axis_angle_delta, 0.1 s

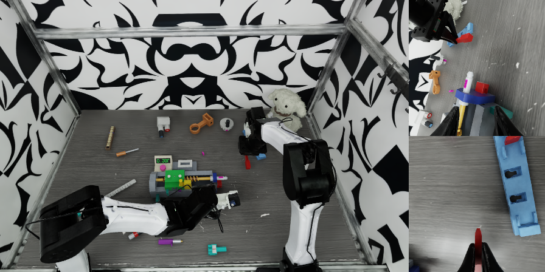R 449 -223 63, 29 12 -95, 3 -99 -11, 7. L 257 -91 100, 71 -47 -52, -67 -24 -70, 39. Camera -130 -47 861, 64 -1 -77, -1 -100 0

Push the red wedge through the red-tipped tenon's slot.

right position: -1.3 0.2 2.1; rotation: 0.79 -0.56 -0.24 12.4; gripper: 0.0
left position: 0.3 -0.4 1.3; rotation: -0.71 0.65 0.25 11.1; gripper: 3.9
